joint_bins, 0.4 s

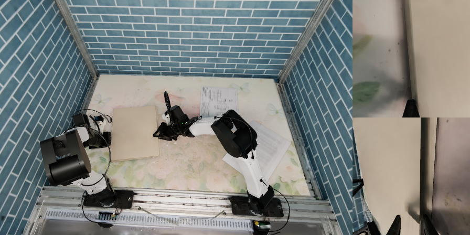R joints 46 127 76 3 -28 52, 308 133 24, 6 75 -65, 12 -66 -74, 26. L joints 27 84 35 -25 21 15, 262 365 26, 39 -21 -90, 10 -96 27, 0. Camera -181 3 906, 56 4 -82, 5 -100 -1

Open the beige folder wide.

128 126 132 127 128 128 73 128 128 128 128 126 128 0
